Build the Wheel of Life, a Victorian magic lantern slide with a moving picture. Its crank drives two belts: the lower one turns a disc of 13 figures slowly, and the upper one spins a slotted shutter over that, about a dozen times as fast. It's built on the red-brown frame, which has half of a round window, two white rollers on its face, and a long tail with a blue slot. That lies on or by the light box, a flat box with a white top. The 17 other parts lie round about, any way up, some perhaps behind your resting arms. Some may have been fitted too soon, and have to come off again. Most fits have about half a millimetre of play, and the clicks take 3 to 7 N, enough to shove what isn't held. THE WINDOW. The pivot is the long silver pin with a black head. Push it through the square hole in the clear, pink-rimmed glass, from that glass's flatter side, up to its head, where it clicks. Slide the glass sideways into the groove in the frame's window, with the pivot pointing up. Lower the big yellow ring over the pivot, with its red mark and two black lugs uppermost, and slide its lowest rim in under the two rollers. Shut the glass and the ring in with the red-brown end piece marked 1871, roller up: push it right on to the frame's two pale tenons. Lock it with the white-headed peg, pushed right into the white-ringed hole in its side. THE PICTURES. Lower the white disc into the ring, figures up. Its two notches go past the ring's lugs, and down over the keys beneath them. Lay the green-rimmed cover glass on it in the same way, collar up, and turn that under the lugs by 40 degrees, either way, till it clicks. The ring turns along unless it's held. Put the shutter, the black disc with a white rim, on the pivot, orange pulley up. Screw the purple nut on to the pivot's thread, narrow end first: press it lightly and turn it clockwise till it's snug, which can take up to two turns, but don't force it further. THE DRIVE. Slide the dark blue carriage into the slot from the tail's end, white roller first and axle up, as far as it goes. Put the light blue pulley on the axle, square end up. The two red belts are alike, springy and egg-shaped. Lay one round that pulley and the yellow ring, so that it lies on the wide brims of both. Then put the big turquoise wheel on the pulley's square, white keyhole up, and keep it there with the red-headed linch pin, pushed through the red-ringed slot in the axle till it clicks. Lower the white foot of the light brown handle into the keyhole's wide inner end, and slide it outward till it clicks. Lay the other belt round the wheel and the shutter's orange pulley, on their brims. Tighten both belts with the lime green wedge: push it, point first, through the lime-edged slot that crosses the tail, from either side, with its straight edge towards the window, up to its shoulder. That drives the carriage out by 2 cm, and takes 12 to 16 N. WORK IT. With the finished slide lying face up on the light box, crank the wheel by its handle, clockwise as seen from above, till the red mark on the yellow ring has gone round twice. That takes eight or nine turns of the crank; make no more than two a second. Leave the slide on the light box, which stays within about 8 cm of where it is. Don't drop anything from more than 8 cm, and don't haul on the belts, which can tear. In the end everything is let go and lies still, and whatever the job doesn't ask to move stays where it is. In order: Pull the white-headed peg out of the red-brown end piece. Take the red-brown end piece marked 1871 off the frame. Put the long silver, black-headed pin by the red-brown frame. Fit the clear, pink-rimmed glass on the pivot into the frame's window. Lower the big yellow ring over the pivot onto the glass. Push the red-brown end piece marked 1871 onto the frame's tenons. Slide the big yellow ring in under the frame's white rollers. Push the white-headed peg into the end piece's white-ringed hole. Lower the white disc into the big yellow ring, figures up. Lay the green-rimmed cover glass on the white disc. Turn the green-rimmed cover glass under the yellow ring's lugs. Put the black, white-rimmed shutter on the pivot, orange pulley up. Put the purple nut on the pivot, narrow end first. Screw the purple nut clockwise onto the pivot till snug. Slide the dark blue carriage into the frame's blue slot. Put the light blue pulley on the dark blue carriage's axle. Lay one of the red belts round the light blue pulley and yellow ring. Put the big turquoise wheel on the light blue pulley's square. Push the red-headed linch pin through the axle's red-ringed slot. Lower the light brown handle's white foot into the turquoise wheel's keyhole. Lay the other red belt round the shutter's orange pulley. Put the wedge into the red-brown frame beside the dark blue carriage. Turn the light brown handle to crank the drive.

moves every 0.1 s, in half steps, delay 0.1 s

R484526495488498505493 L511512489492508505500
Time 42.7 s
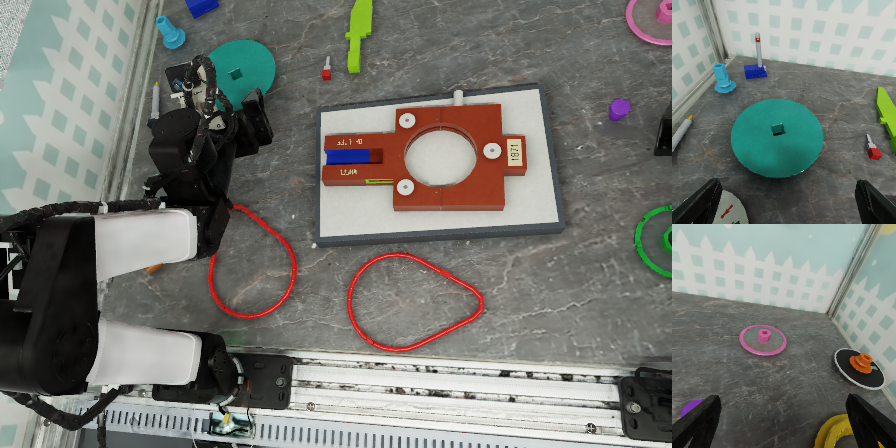C569 R589650336523519595596478482093 L429655353491538592599497510093

R467550490479498509493 L521522479485514509500
R455570485471498512500 L530530470479520513500
R441550492463496519491 L536512469477530518500
R436526500457496523491 L538492473475538522500
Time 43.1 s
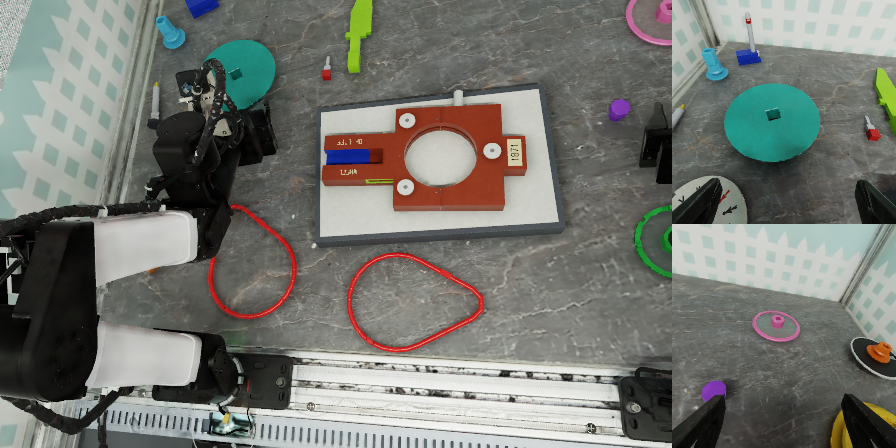C569 R582659334518533593597479489082 L432659350497546589600501503093

R429500511456494529489 L539480477476544526500
R425494513454492531493 L539474485476548526500
R424522501442494528489 L541476485476552526500
R419538491436492524492 L543482481474554526500
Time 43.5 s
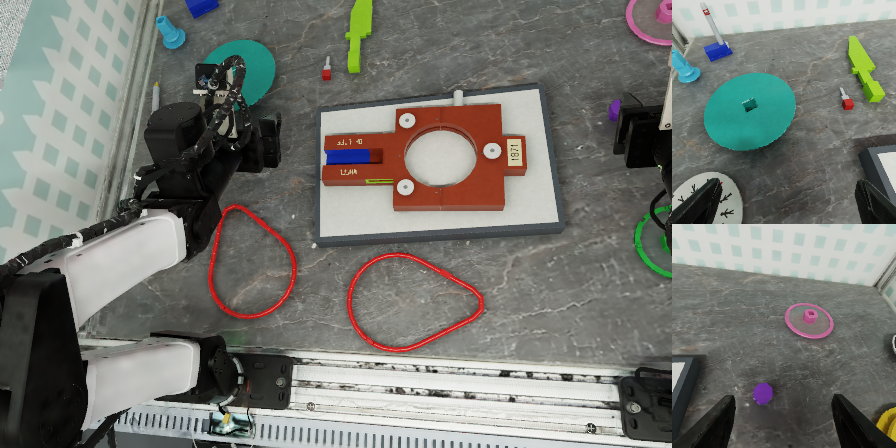C569 R570654339507549587600490497067 L438656347509557582598511482093

R413532488439494522488 L543482477476554524500
R413532488441498518491 L541480477479552521500
R413528490445500514487 L541480477483550517500
R418518496449502512491 L539478477487548515500
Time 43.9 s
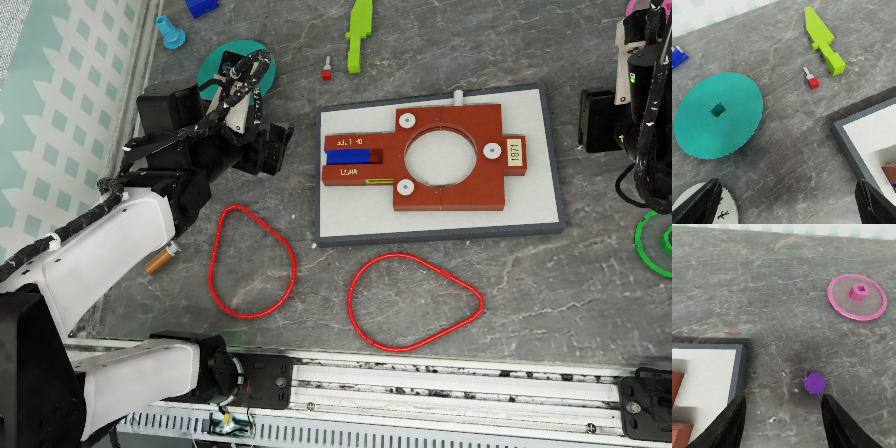C569 R555656341498569572600499504051 L444656344522568570589516457093

R443512494460504509495 L531478482493538511500
R444508496464506506492 L531480484493536509500
R438506498462506505492 L533480486493538509500
R438504502468506502500 L530478492496534506500
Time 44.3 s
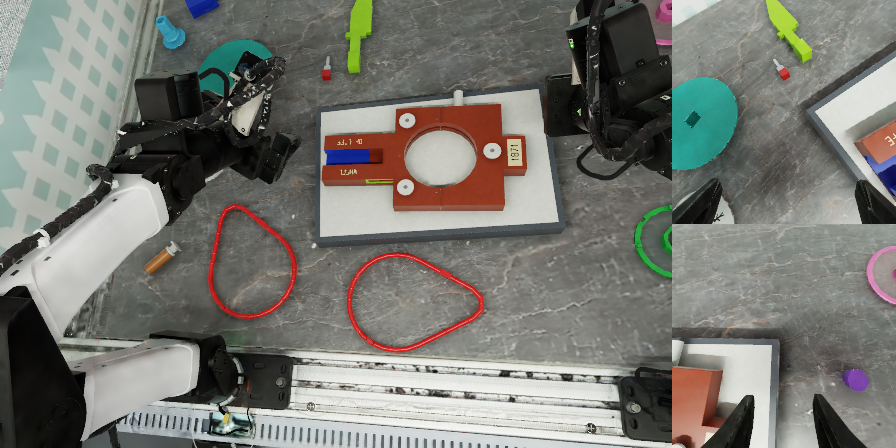C569 R544656343496580559600503503039 L447655341529573561580517442093

R434500502468506502493 L532482492496536504500
R436502498466508498493 L535490486492538505500
R442502500468508498500 L533490486492536505500
R438504500468508496500 L535488488494538502500
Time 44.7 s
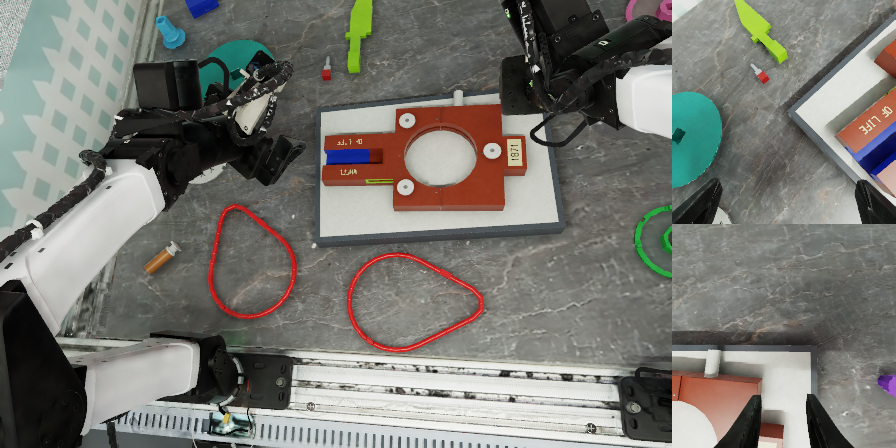C569 R531655348495587550600504502032 L450654340536576554570516430093

R440508496466510494500 L539488485494540500500
R442506498468510494500 L537490485494538500500
R437510492465512492500 L541490483494542498500
R439512486459514491500 L545488479494544496500
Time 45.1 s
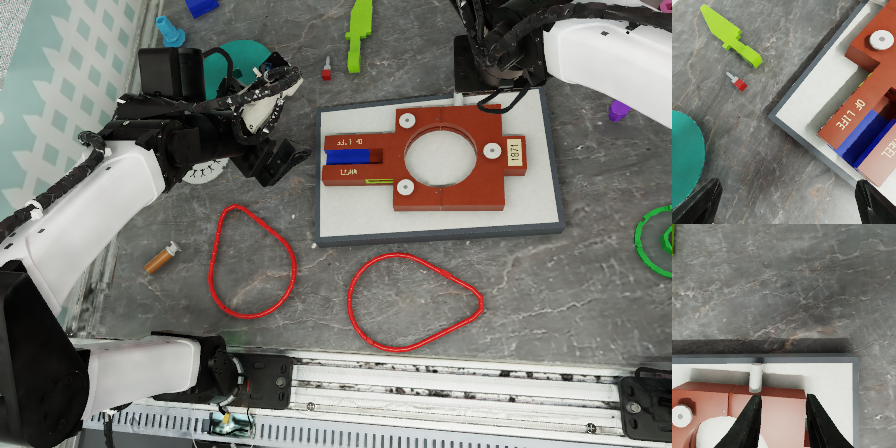C569 R520654352497592540600503499032 L454654338543578545558514420093

R455512483465512490500 L539488483496538496500
R484514471471508492500 L541490481496540494500
R513514459477506492500 L545492481495544492500
R516506467483506493500 L549496481493548490500
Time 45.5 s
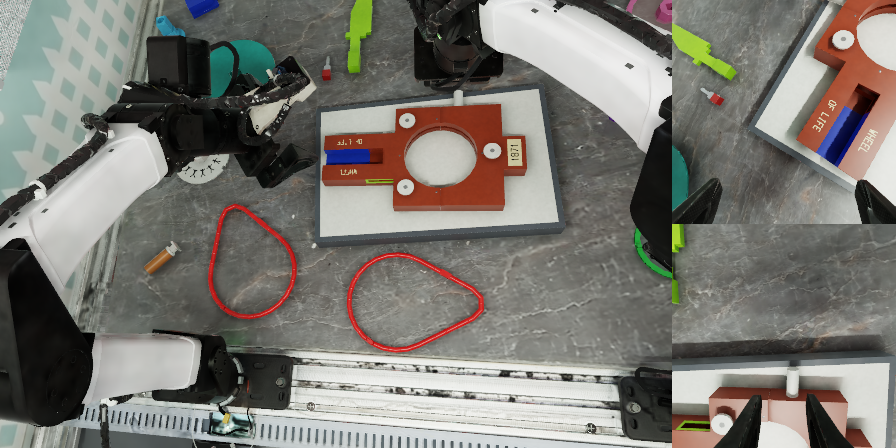C569 R513656353500595530600501496032 L458654337550579535544512411093

R509502479490504497500 L553500478495550488500
R507500485492504497500 L553504476495550486500
R505498488494504498500 L552506474493550484500
R503500490 L550506475493546484500
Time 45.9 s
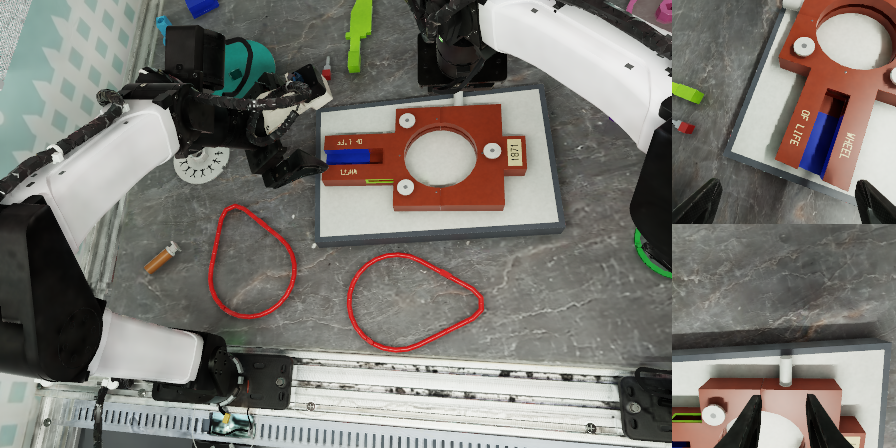C569 R513655351502596527600500495032 L464657335559578520524507403093

R504504494 L546504475495542484500
R502504496 L542500475495536484500
L537496477495532484500
L533494480495528486500
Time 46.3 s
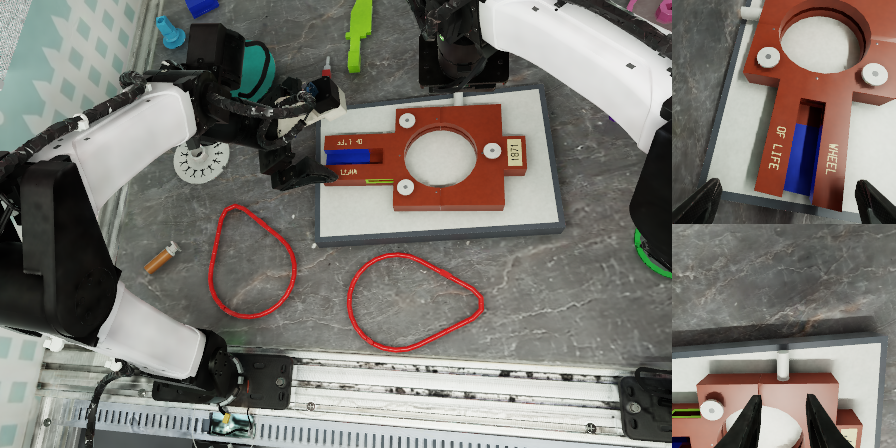C569 R514656350503597526600499494032 L469660333565576509508504400093

L531494480495524486500
L529496480495524486500
L529496480493522486500
L525494482493520486500
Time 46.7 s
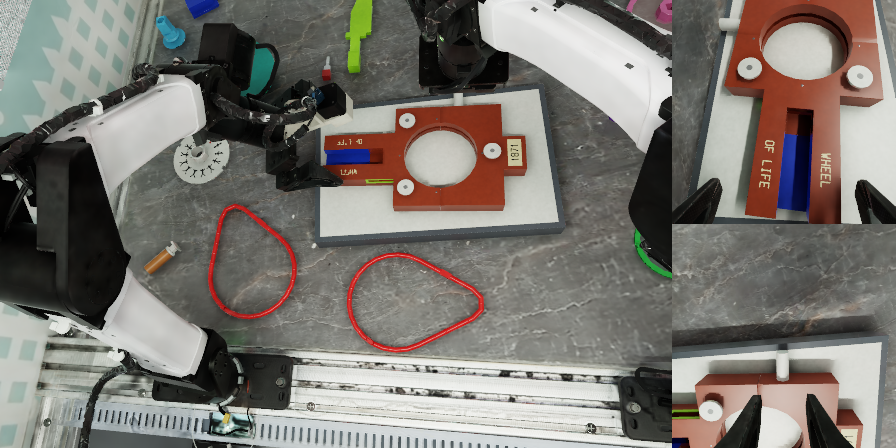C569 R514656350503597525600499494032 L471662332567574502499503400093

L521490485495514488500
L517486485495510490500
L515486487495508492500
L515486487493508492500
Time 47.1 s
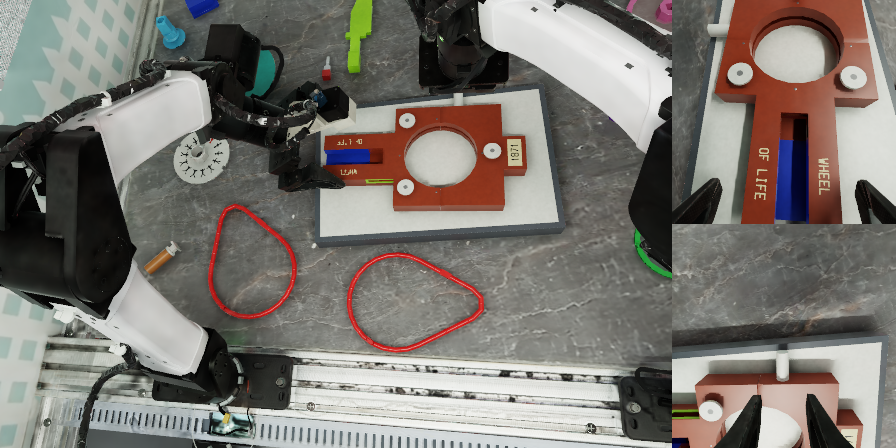C569 R514656350503597525600499494032 L472663332568573500496503400093

L513486489493506492500
L511488491495504492500
L507494491496502496500
L504498494
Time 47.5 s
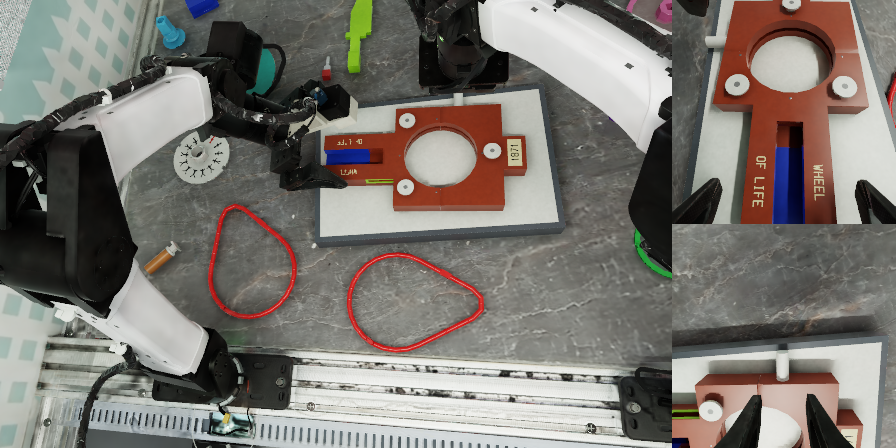C569 R514656350503597525600499494032 L474661331571571497493502400093

hold
hold
hold
hold
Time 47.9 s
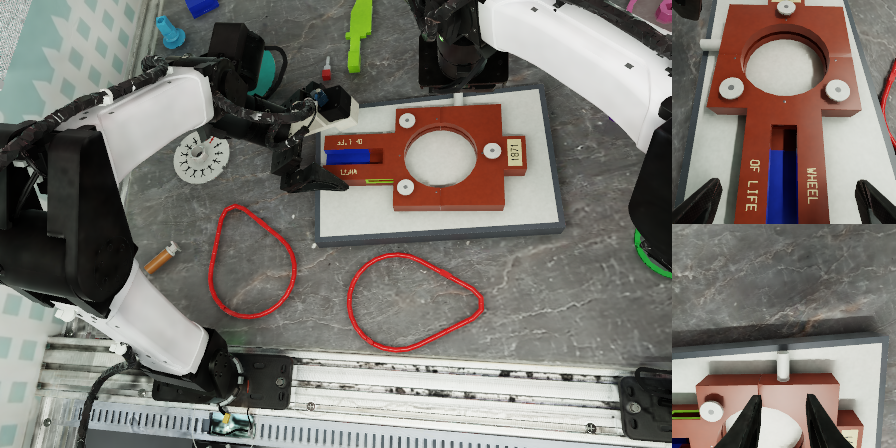C569 R514656350503597526600499494032 L474661330571570496493501400093

hold
R500520506 L510514503
R501536512 L518524505
R501548512500498500500 L524530506
R503552508 L520528505
R506546506 L516526503
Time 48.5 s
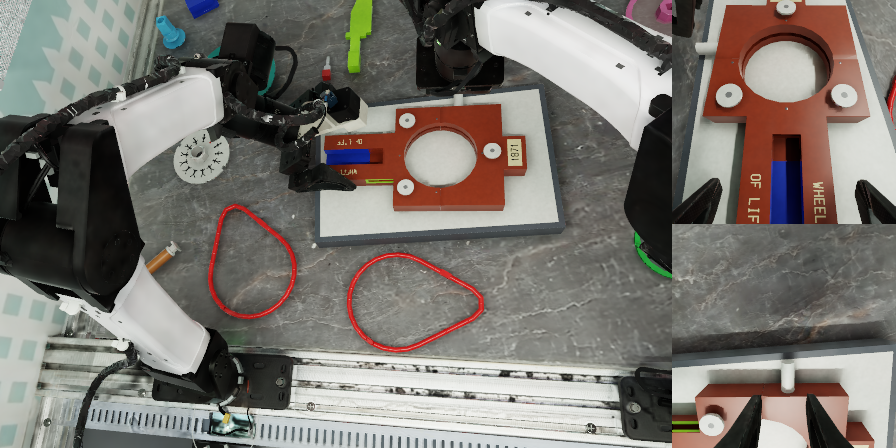C569 R513661351502596526600500494032 L478663331571570495491502400093

R505534510 L512526499
R507530508 L510526495
R508528505 L506528494
R510530503 L506526494
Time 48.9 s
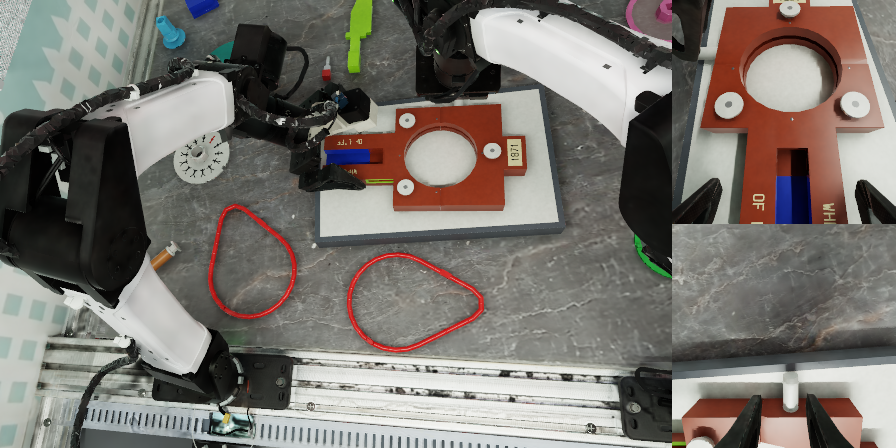C569 R513664353501596527600500494032 L480665331572570495491502400093

R510530501 L506526494
R510532501 L506526494
R510526499 L502524494
R510520499 L498520494
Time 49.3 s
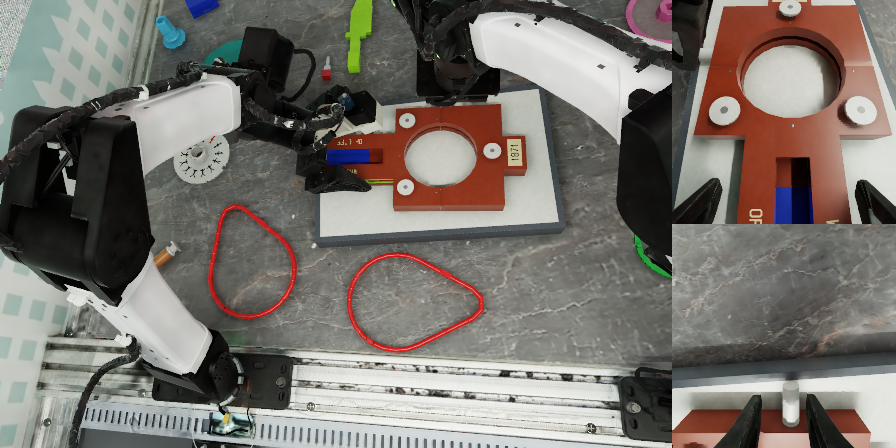C569 R513667354501596527600500494032 L482666331572569495491502400093

R510514497 L494518494
R510512497 L493518492
R510512495 L493518492
R510510495 L493518492
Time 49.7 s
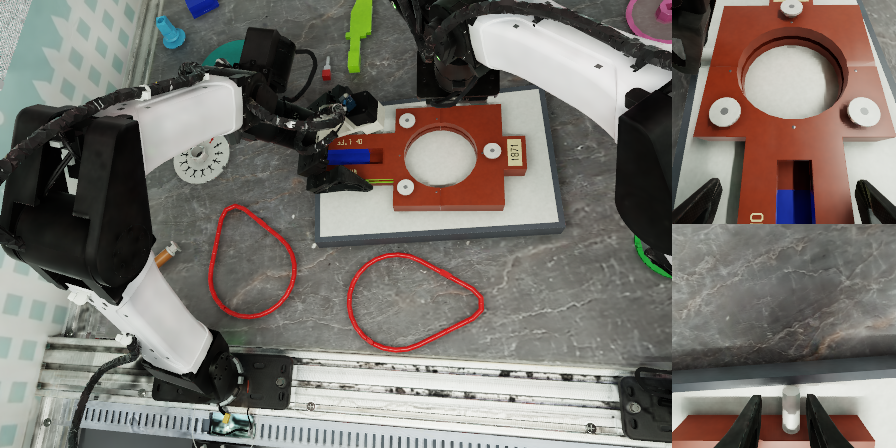C569 R513668354501596527600500494032 L482667331572569496492502400093

R506508498 L494514494
R502502498 L496508500
L496506502
L498504502
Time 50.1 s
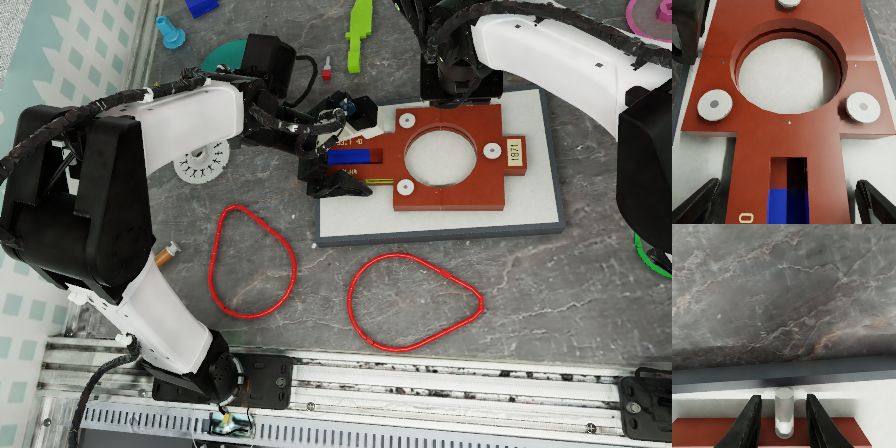C569 R514669353502597526600499494032 L481668330571570496493501400093

hold
hold
hold
hold
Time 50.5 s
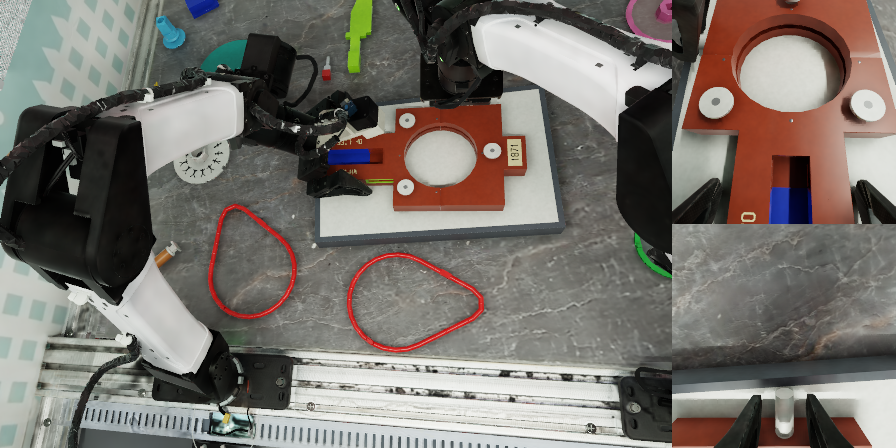C569 R514669353502597526600499494032 L481668331571571496493501400093

R500500500500500500467 L500500498500502500460
R500500500500500500467 L500500498500502500460
R500500500500500500488 L500500498500502500460
R500500498500500500488 L500500500500500500460
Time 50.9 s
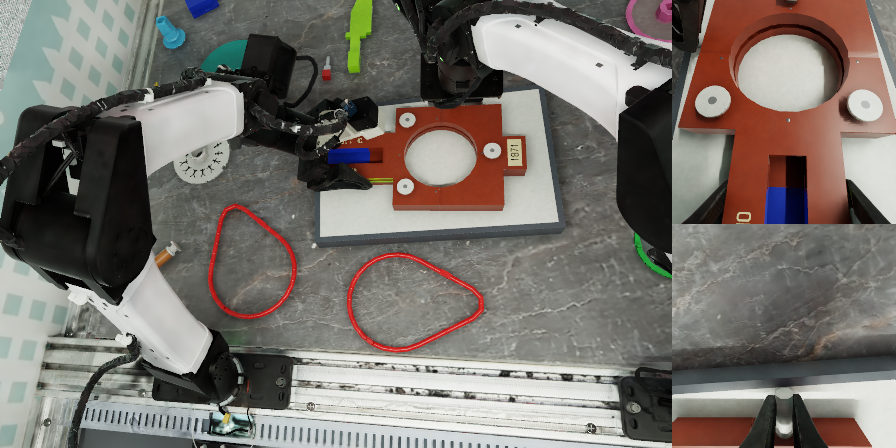C569 R514669354502596526600499494012 L481669330570571496493501400072

R500500498500500500488 L500498500500500498460
L500500500500500500460
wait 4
R500500504
R503502510
R503500512
R501500518
R502500524
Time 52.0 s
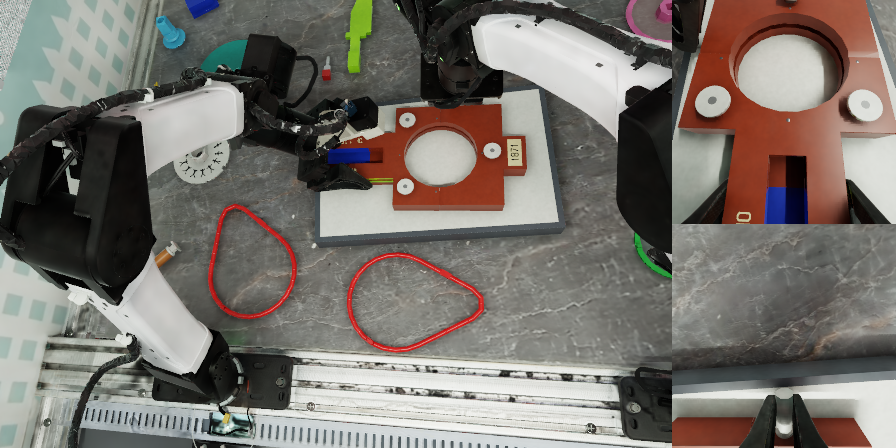C569 R514669354502597526600499495012 L481669330570571496493501400072

R502500528
R502500534
R503498538
R503498542
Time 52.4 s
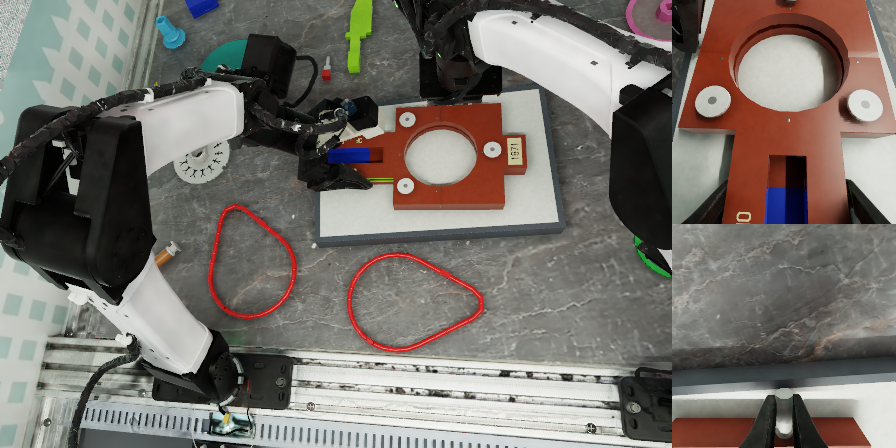C569 R514669354503597524600498496012 L481668330571571496494500400072

R503498546506504504490
R503498550508504503490
R504498554508504503490
R506498552510504503490
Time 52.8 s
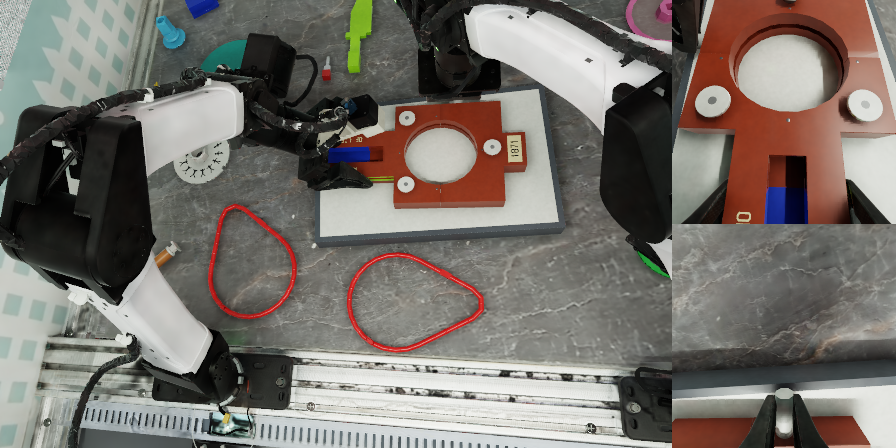C569 R514669355504598521600497496012 L481669331571571497495501400072

R505498550512504505490 L500500496
R507498548512504505490 L502500494
R505498548512504505490 L502500494
R505498548514504505490 L500500494
R507498548514504505490 L500500494
R507498548514504503490 L502500494
R505498548514504505490 L502500494
R503492546516504505490 L500500494
R501486546518504505490 L500500494
R501482548520504505490 L502500494
R499480550520506505490 L502498494
R500478552522506504490 L502500496
R500476556524506506490 L502500494
R502476562526508506490 L500500496
R502474566528508506490 L502500494
R502474564528508506490 L500498496
R502474564526508506490 L502500496
R502474564526508506490 L502500496
R502474564526508506490 L502498496
R502474564526508506490 L502500496
R502474564526508506490 L502500496
R502474564526508506490 L502498496
R502474564526508506490 L502498496
R501468568529508508490 L502498496
R497462570531508508490 L502500496
R495456573533508510490 L502498496
R491450575535508512490 L502498496
R491450575535508512490 L502498496
R491450575535508512490 L502498496
R491450575535508512490 L502498496
R491450575535508512490 L502498496
R491450575535508512490 L502498496
R491450575535508512490 L502498496
R491450575535508512490 L502498496
R491450575535508512490 L502498496
R491448575535508512490 L502498496
R489448575535506512490 L502498496
R489448575537508512490 L502498496
R489446577537508512490 L502498496
R489446577537506512490 L502498496
R489444577537506512490 L502498496
R489444577537506512490 L502498496
R489442577537508512490 L502498496
R489442577537508512490
R489442577537506512490 L502498496
R489442577537506512490 L502498496
R489442577537506512490 L502498496
R487442577537508512490 L502498496
R489442577537508512490 L502498496
R487442577537506512490 L502498496
R487444577537506512490 L502498496
R489442577537506512514 L502498496
R489442577537506512514 L502498496
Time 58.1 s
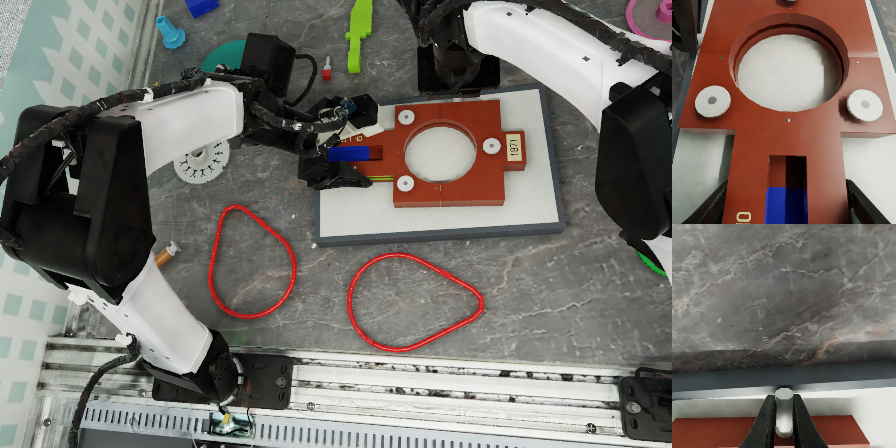C569 R513669355503598521600497496013 L481669331571571497495501400072

R489444577537506512512 L502498496
R496450552527506508500
R496458530516504505500 L500500504
R497466512510502503500 L500500506
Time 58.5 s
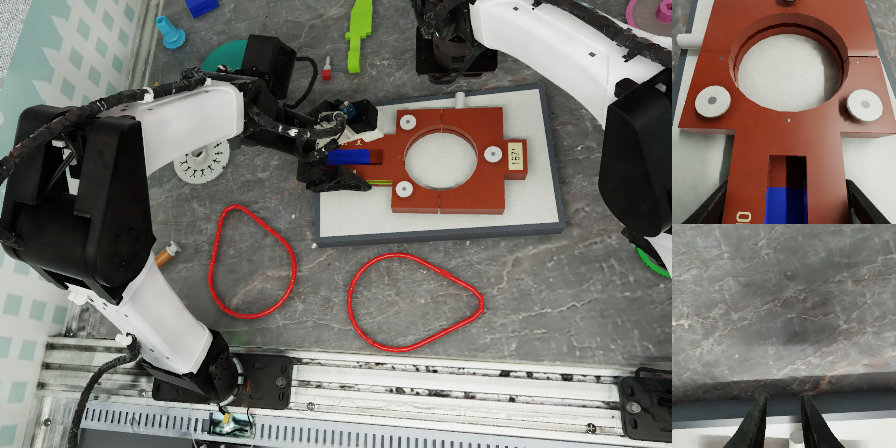C569 R512665365500594535600502494025 L481668330571571495491502400072

R498474502 L500500506
R500484494 L500500506
R499490492 L500500506
R499496492 L501500508
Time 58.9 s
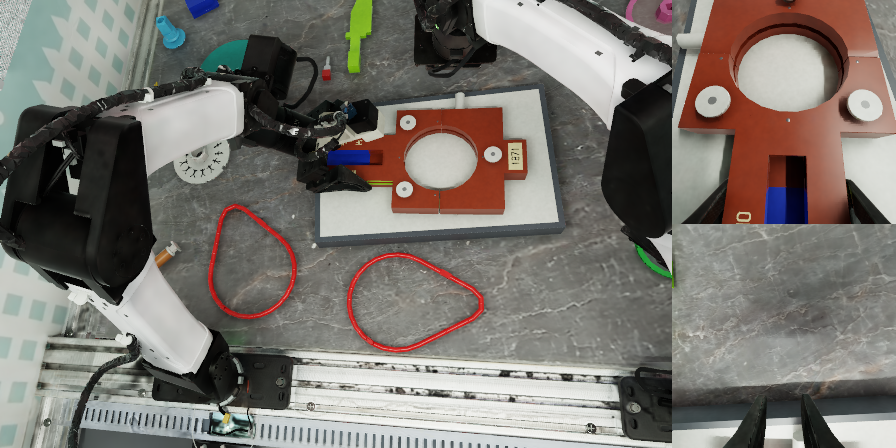C569 R512662366499593538600504493025 L481669330570571495491501400072

R501504492 L501498508
R501506492 L501498508
R501508492 L500500506
R501508492 L500500506
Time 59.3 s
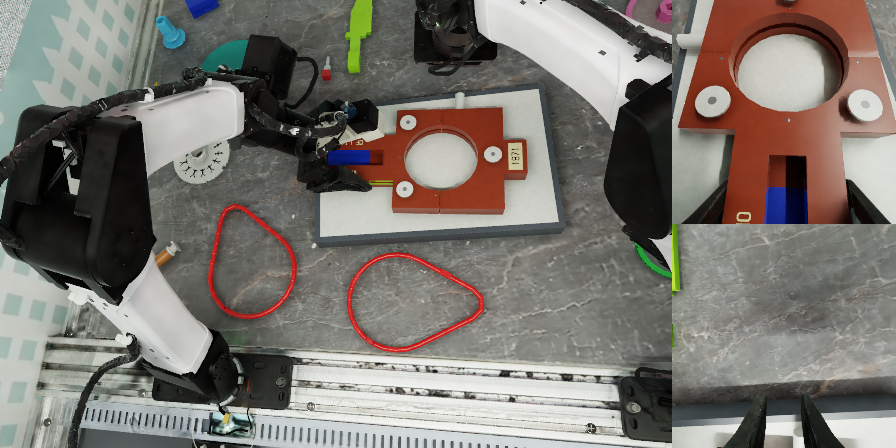C569 R512661366499592538600504493025 L481669330570571495492501400072

R502506494 L498498506
R504506494 L498500506
R502506496 L498500506
R500504498 L498500506
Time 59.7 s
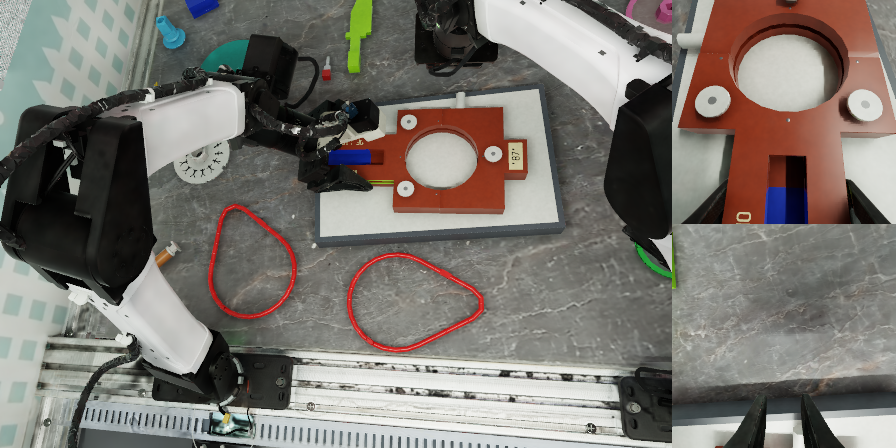C569 R512662365500593537600503493025 L481669330570571495492501400072

L498500504
L498500504
L498500504
L498500502
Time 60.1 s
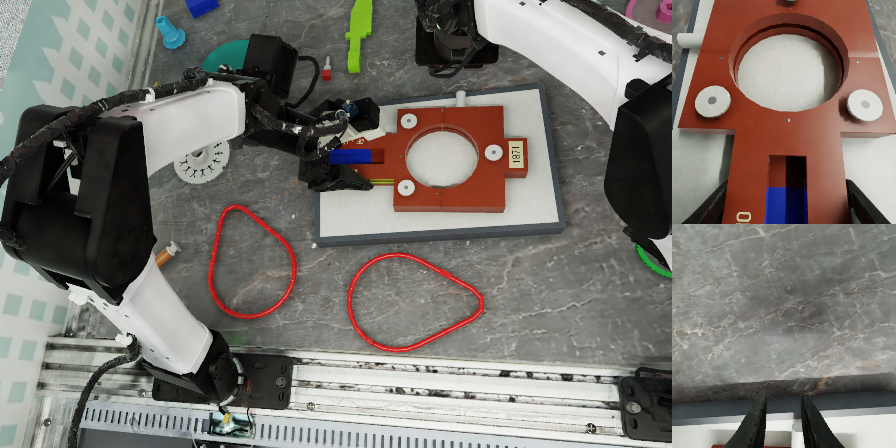C569 R513662365500593537600503493025 L482669330570571495492501400072

L498500502
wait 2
R504504474492500499500
R507506451488500499500
R508508447486500497500
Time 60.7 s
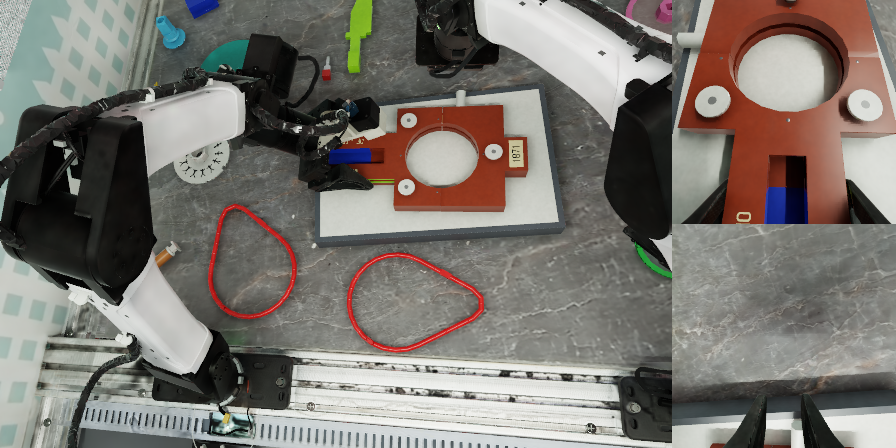C569 R513663364500594535600502492025 L482669330570571496493501400072

R506510443486500497505
R501510452488500499505
R505518452488500497500
R505518458488500497500
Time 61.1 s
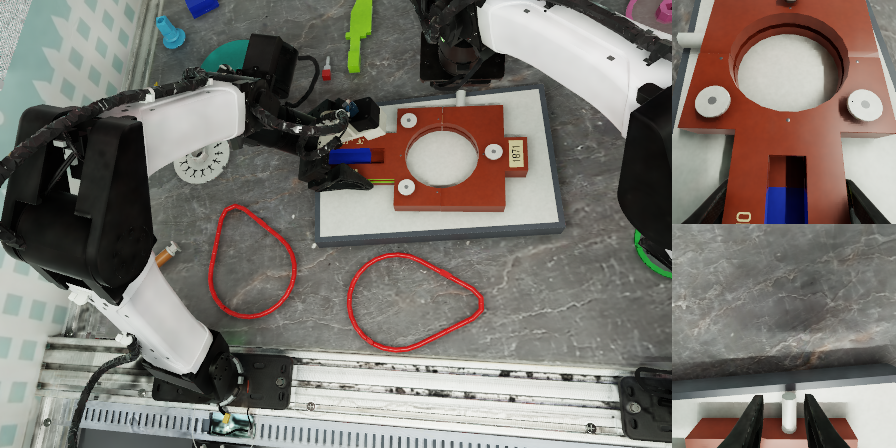C569 R514663356502596530600501492030 L482669330570571496493501400072

R504514470492500499500
R503514480
R501516488
R500520496
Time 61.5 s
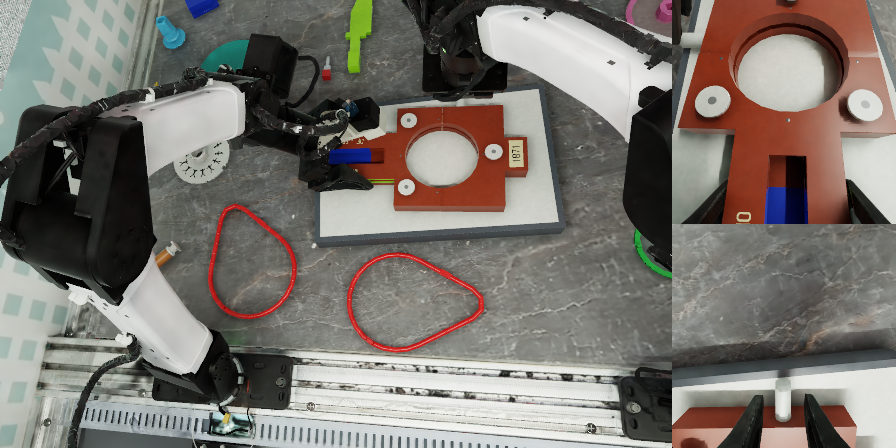C569 R515665353503596527600499492030 L482669330570571496493501400072

R500522498
R500526500
R500526500
R498520500
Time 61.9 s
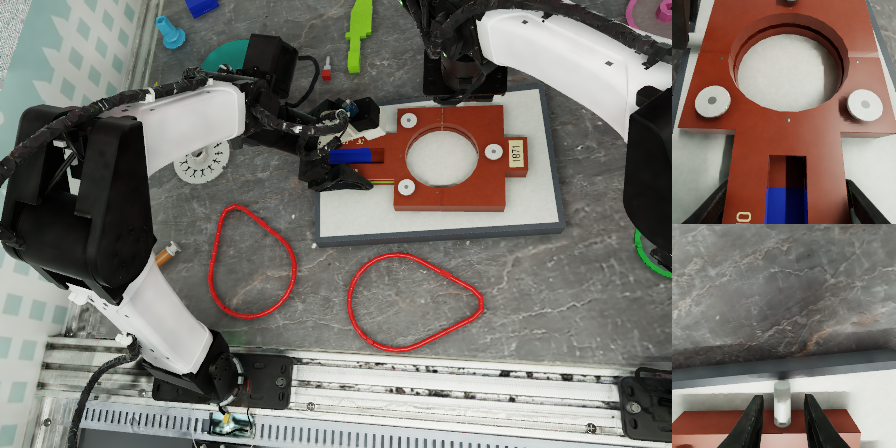C569 R515667353503596527600500492030 L482669330570571496493501400072

R498518498
R500518496
R502518496
R502518496
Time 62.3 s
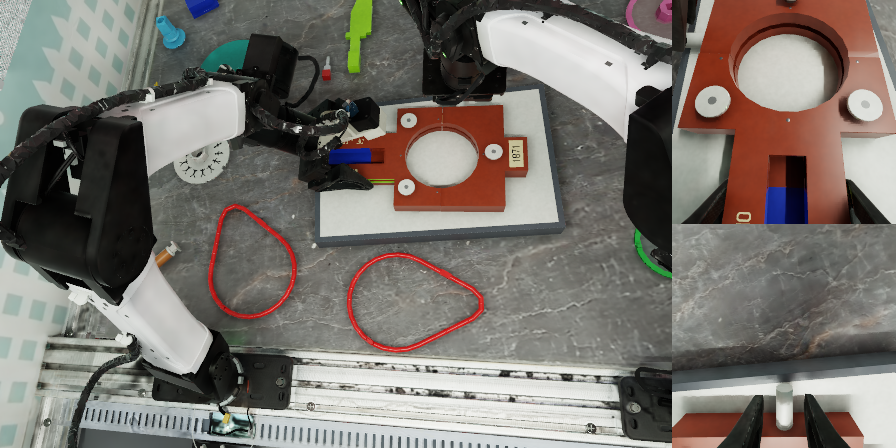C569 R515667354502596527600500492030 L482669330570571496493501400072

R502516496
R500512498
R500510498
R500508498
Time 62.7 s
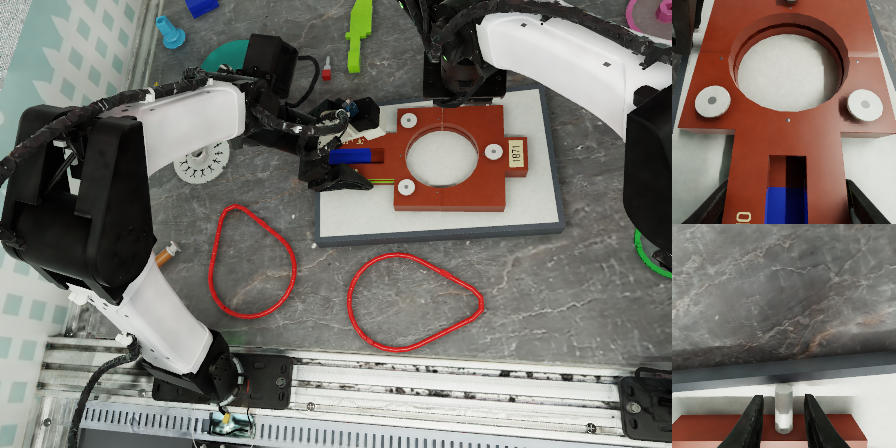C569 R515668353502596527600500492030 L482669330570571496493501400072

R500508498
R502508498
R502506500
R502506500
R500506500
R500506500
R500504500
R500504500
R500504500
R500504500
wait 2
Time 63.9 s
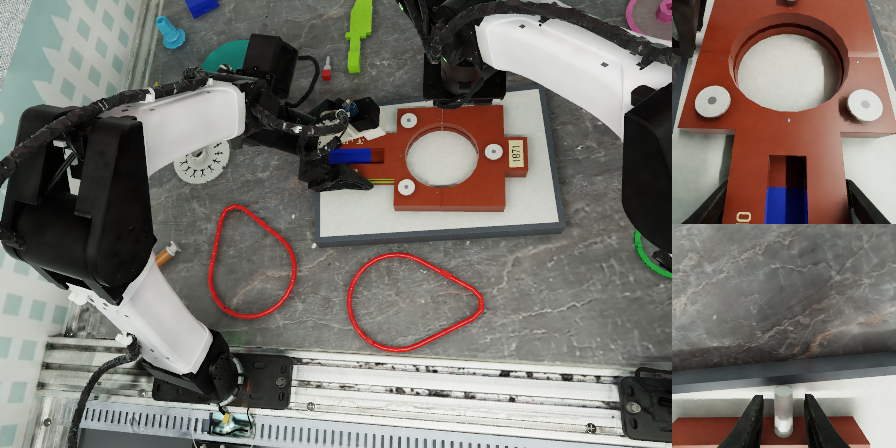C569 R515669353502596526600500492030 L482669330570571496493501400072

hold
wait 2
R500496500
R500496500500500500470
R500496500500500500470
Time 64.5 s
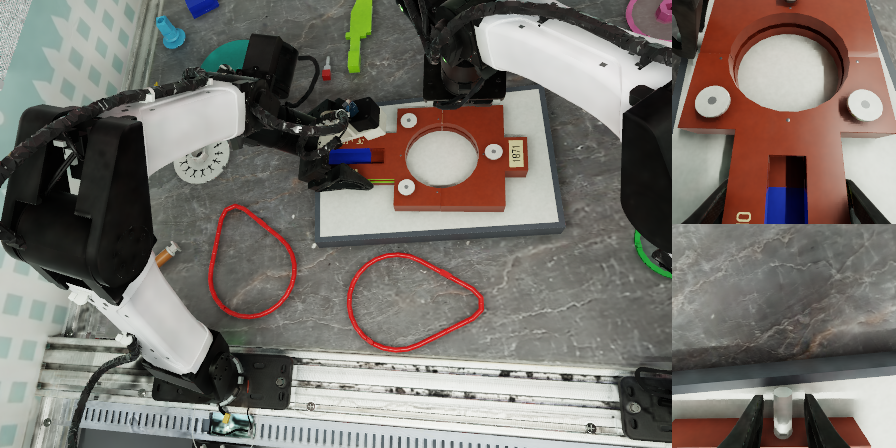C569 R515669353502597526600500492012 L482669330570571495493501400072

R500496500500500500489
R500498500500500500488
R500498500500502500488
hold
hold
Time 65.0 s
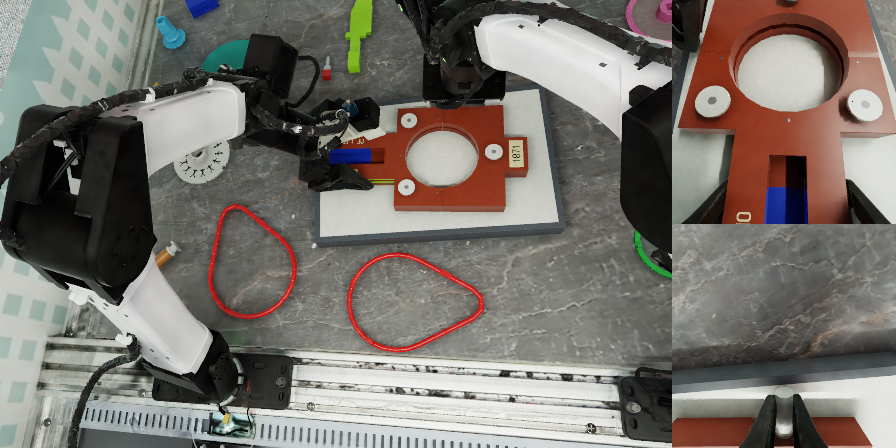C569 R515669353502597526600500492012 L482669330570571495493501400072

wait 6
L500500498
L500500496502500498490
L499502492
L499502488
L499502482
L499502478
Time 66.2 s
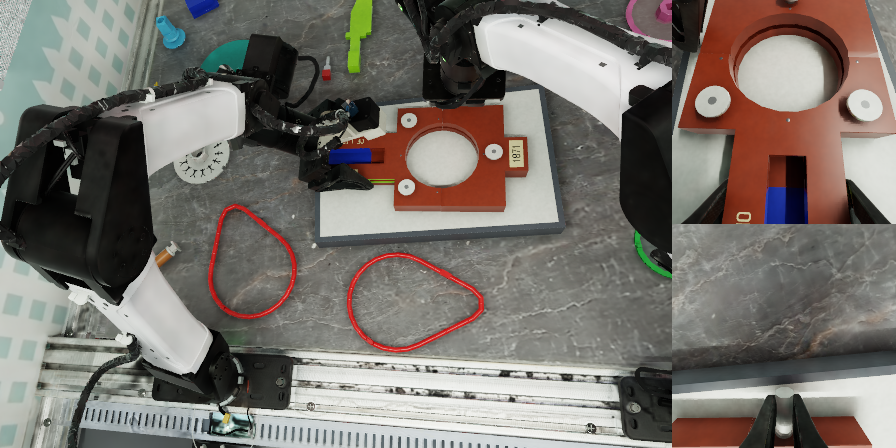C569 R515669353502597526600500492012 L482669330571570496493502400072

L496502474
L494504470
L494504464
L493504462
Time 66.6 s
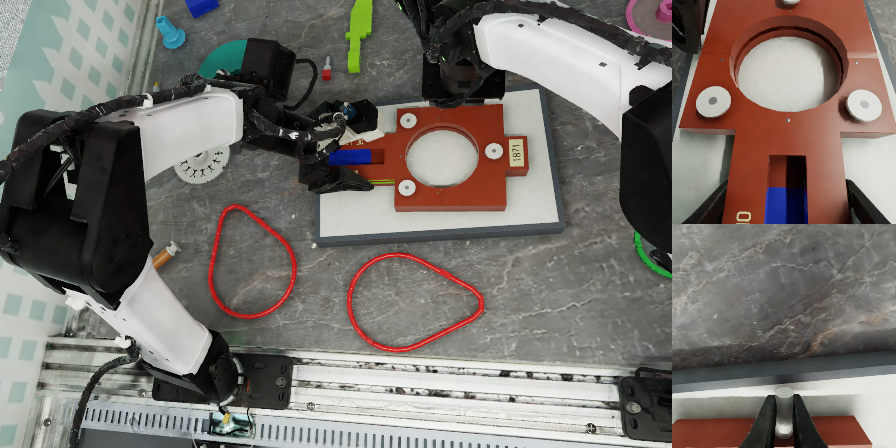C569 R514668353502597526600500492012 L482668329572569498494503400072

L493504460
R504502502 L493504458496504504490
R504502504 L493504460496506504490
R504500504 L495504462496506504490
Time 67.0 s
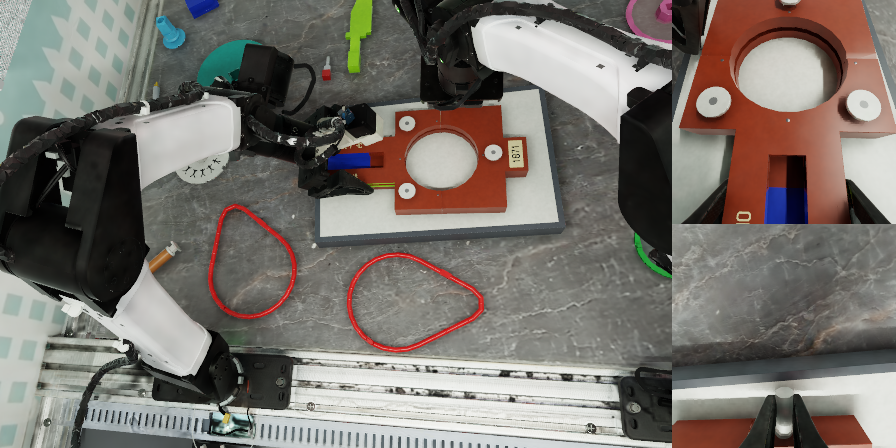C569 R514669352502597525600500493012 L481668328572569499496503400072

R504500506 L496504464496506506490
R504500506 L494504464496506506490
R504500506 L496504464498506504490
R504500504 L496504464496506506490
R506500506 L496504466498506504490
R507500508 L496504470498506504490
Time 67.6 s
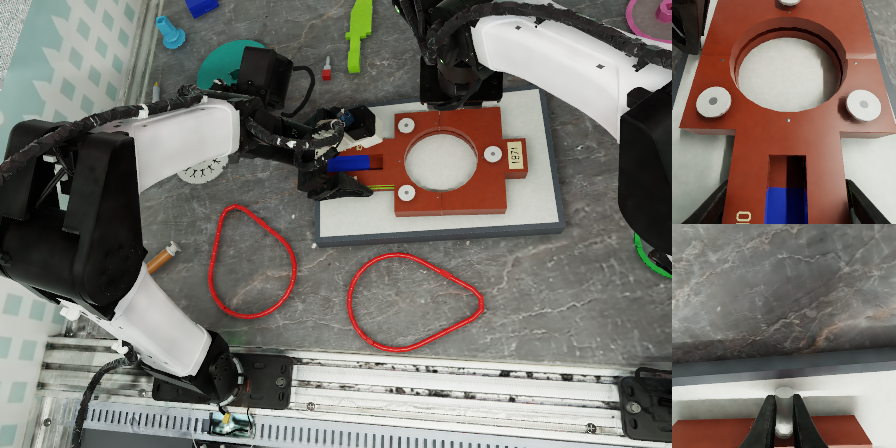C569 R514669352501597524600500493012 L481668328572569499496502400072

R507500508 L496504470498506504490
R507500508 L496504470498508506490
R507500508 L496504470498508506490
R507500508 L496504470498508504490
R507494518508502499490 L498504468496510504490
R506490528512504501490 L498504466494512504490
R507484538516504501490 L500506464492514505490
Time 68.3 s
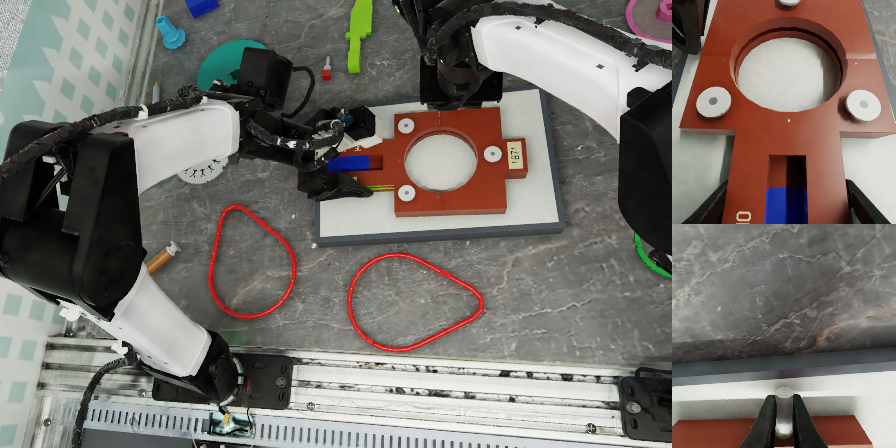C569 R513669352501597524600501493012 L481668327572569499497502400072

R507478546520506503490 L502506464492516505490
R507480546520506503490 L502506464492516505490
R506476554522506502490 L501506462490516503490
R503474550522504502490 L503508462488516503490
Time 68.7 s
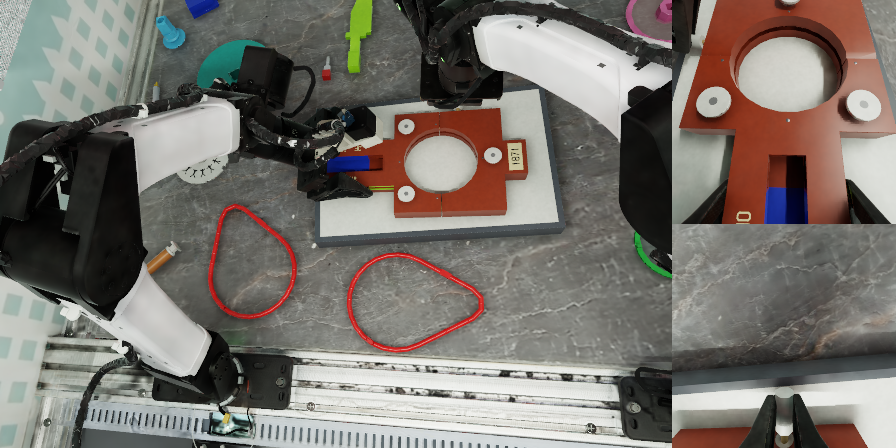C569 R516668358502595531599502488012 L481669326572570496493501400072

R485478521512498503490 L502506470488512501490
R468480504508492505490 L504508472486510501490
R460482497504488506490 L504508472486508501490
R460482497504488506490 L504508472484508501490
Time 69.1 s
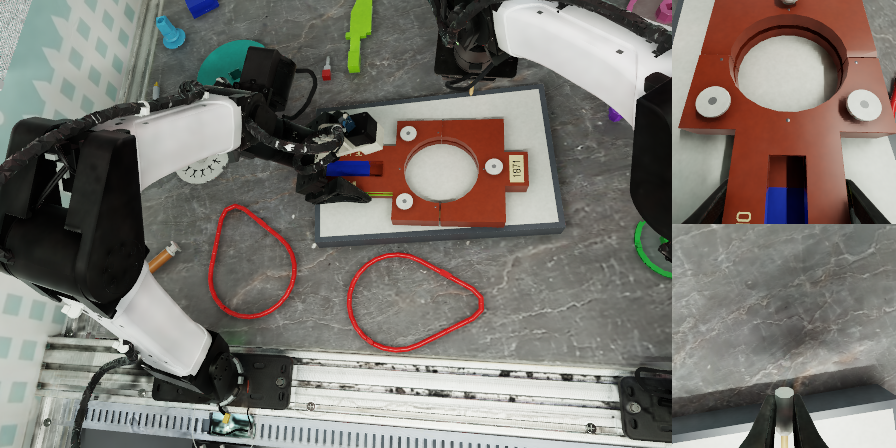C569 R520666364505592539599502483012 L481669325571570494490501401072

R462482495502488506490 L504508472484508501490
R461484491500488506490 L504508472484506501490
R461486487498486506490 L504508472484504501490
R459486485498486506490 L504508474484504501490
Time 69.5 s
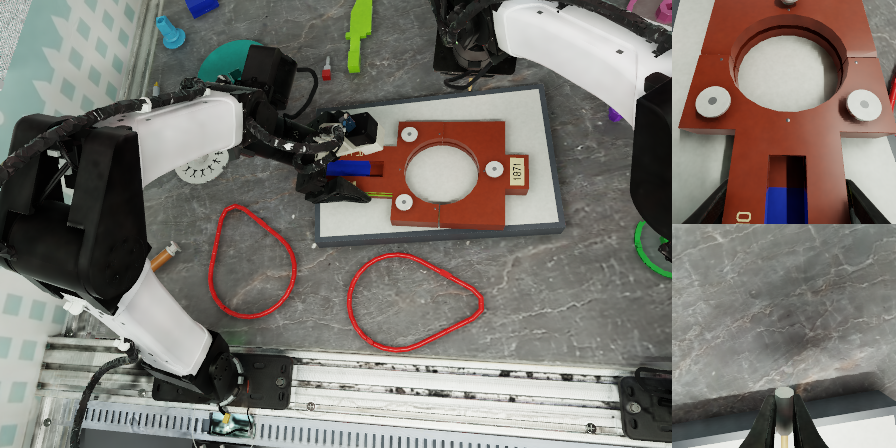C569 R520666365505591541599502483012 L481669325571570492488501401072

R459486483498486506490 L504508474484504501490
R459488483498486506490 L504508474486504501490
R461488481496486504490 L502508474486502501490
R465488482496488504490 L502508476486500501490
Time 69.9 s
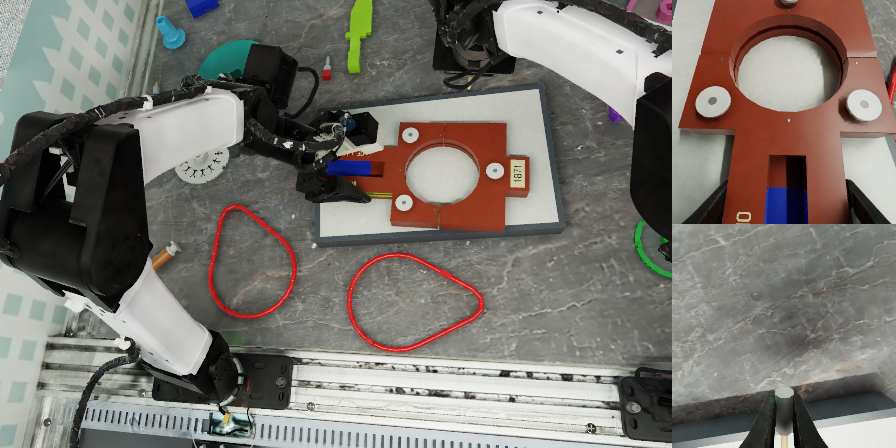C569 R519665365504591541599503483012 L481668325571570491487500401072

R469488484496488504490 L502508476486500501490
R483496487496492502490 L502508476488500501490
R497500492496496500490 L502508476488500501490
R504500496 L502508476488500501490
